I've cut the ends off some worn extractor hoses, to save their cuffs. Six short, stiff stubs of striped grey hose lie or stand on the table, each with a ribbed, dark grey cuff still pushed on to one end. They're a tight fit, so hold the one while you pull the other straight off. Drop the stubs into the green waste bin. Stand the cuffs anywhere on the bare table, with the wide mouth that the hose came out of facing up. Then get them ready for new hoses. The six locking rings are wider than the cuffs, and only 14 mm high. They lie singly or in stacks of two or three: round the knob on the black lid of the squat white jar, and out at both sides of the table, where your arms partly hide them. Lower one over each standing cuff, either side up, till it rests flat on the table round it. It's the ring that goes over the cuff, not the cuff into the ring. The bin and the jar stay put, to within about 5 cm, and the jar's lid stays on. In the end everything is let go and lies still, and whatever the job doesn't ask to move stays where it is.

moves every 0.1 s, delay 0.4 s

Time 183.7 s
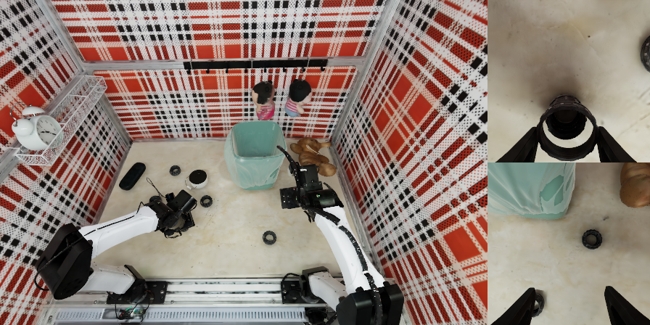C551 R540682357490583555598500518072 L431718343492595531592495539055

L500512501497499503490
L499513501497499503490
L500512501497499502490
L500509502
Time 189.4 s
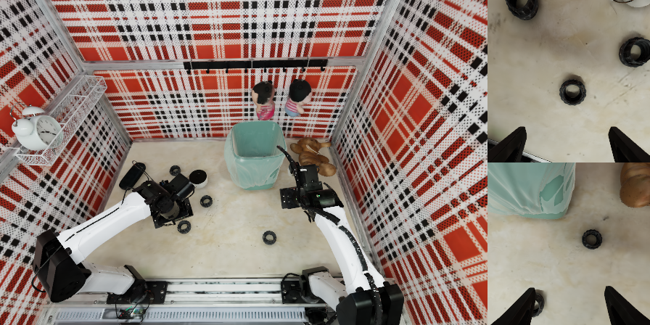C551 R540682357490583555598500518072 L431695341487596525592503538080

hold
hold
hold
hold
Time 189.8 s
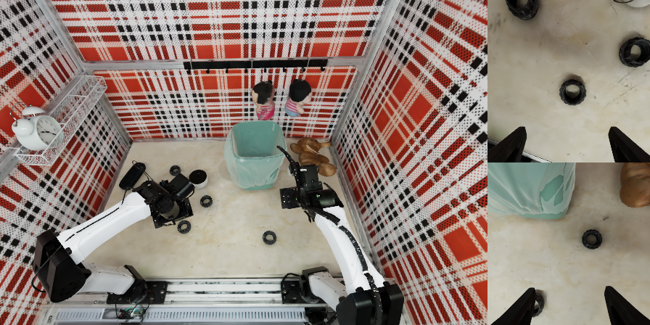C551 R540682357490583555598500518072 L431695341487596525592503538080

done
